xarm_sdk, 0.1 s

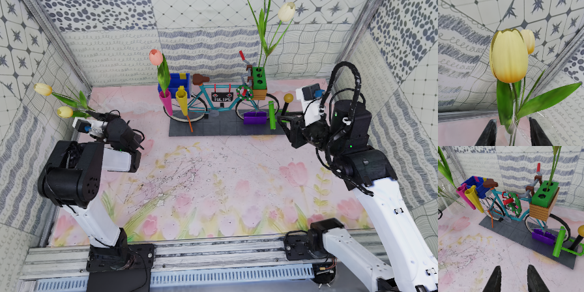R 284 -193 318, 77 51 -38, 48 -86 -16, 22. L 403 408 205, 52 86 4, 70 -45 56, 30. Camera -117 2 858, 51 -2 -86, -5 -100 -1
right.set_servo_cartesian([283.5, -192.6, 318.2, -156.8, -65.4, 8.0])
right.set_gripper_position(214)
left.set_servo_cartesian([403.0, 408.2, 205.2, 85.4, -55.8, 152.7])
left.set_gripper_position(293)

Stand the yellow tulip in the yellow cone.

right.set_servo_cartesian([283.6, -192.6, 318.2, -156.8, -65.4, 8.0])
right.set_gripper_position(212)
left.set_servo_cartesian([412.1, 421.7, 208.4, 85.7, -54.0, 152.1])
left.set_gripper_position(303)
